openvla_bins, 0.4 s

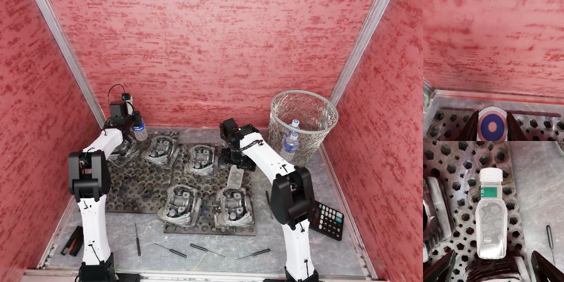R 107 102 919, 8 48 87, 96 18 -19, 84. L -365 -124 1074, -3 -37 93, 100 -3 2, 29. Camera 882, 0 -67 -74

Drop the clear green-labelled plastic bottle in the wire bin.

128 134 148 128 128 128 235 127 127 127 130 128 128 39
